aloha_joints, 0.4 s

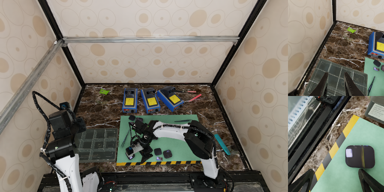R joints 59 118 80 -46 -34 -61, 130 82 39, -43 38 -82, 81 56 -17, 81. L joints 23 44 63 -56 3 1, 228 385 290, 75 26 -61, 33 -94 0, 27. Camera -118 64 898, 63 -2 -77, -2 -100 1
[0.405, 0.769, 1.099, -0.970, 0.046, 0.019, 0.30, 1.037, 2.058, 1.399, -0.802, -0.588, -1.073, 0.89]

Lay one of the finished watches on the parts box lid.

[0.405, 0.769, 1.099, -0.970, 0.046, 0.019, 0.29, 1.013, 2.017, 1.435, -0.686, -0.588, -1.066, 0.89]
